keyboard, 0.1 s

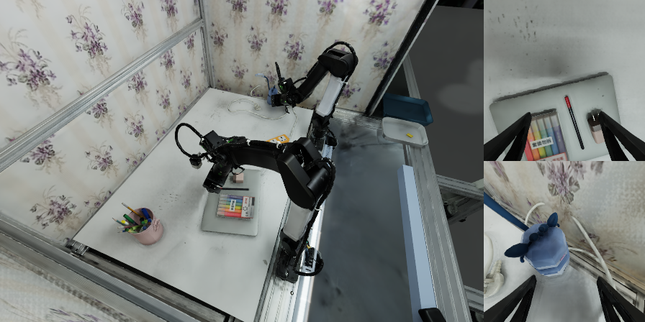R 219 725 1074, -16 57 81, 97 -3 22, 86. L -107 672 461, -34 92 18, 32 -7 94, 93. Camera 770, 0 77 64, 100 0 0

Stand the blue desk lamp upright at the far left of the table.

R> a2 f4 w7 x1 L> a7 r3 w2 i2 e4 j3
